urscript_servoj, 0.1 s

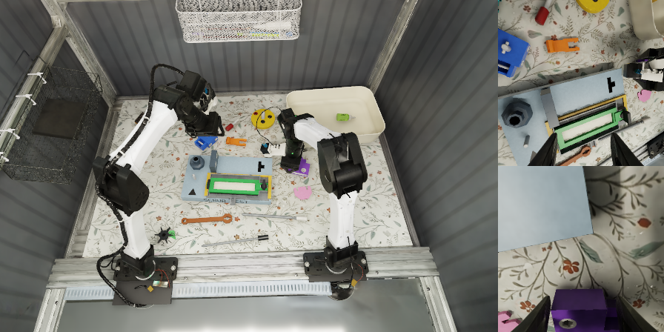R joints 16 117 83 -55 1 -58, 365 -195 24, 1 0 -100, 96 -27 1, 63. L joints -26 112 115 -72 15 -15, 382 67 214, 19 -39 -90, -27 -90 33, 46. Camera -182 -48 959, 50 1 -86, -3 -100 -3
servoj([0.2869, 2.0425, 1.4553, -0.9636, 0.0121, -1.0048]) # right
rq_move(83) # right
servoj([-0.4527, 1.9546, 2.0125, -1.2523, 0.2703, -0.2655]) # left
rq_move(130) # left

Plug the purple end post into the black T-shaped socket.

servoj([0.2881, 2.0513, 1.4348, -0.9489, 0.0057, -1.0090]) # right
rq_move(81) # right
rq_move(128) # left
